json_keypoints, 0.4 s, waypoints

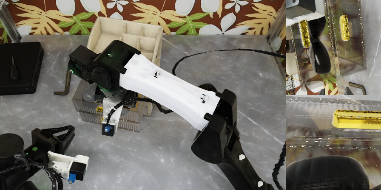R 281 71 185, 38 -2 -92, 17 98 5, 64. L 162 191 200, 78 -51 -38, -32 20 -93, 20. Camera -125 4 779, 57 0 -82, 0 -100 0
{"right": {"points": [235.4, 73.3, 295.8, 273.8, 29.0, 182.9, 288.1, 112.0, 186.7]}, "left": {"points": [69.0, 252.0, 245.4, 155.7, 195.3, 181.5, 168.5, 187.1, 219.0]}}

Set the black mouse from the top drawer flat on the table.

{"right": {"points": [234.3, 73.8, 295.4, 272.3, 26.8, 183.3, 287.5, 110.4, 185.6]}, "left": {"points": [69.0, 251.9, 245.3, 155.7, 195.2, 181.5, 168.5, 187.0, 218.9]}}
